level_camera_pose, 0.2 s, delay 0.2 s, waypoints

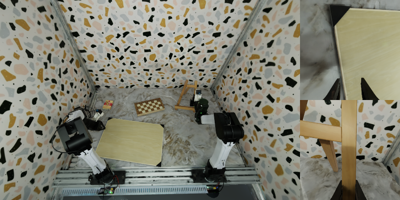R 376 737 658, 9 12 99, 99 -15 -7, 18. L -331 837 417, 43 88 19, 90 -39 -22, 31. Camera 888, 2 77 63, 100 -2 0
R594684414509512599599485493018 L417709354543588519590461478031

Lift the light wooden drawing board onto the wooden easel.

R594685414509510599599486493005 L415709351545589510588458480030
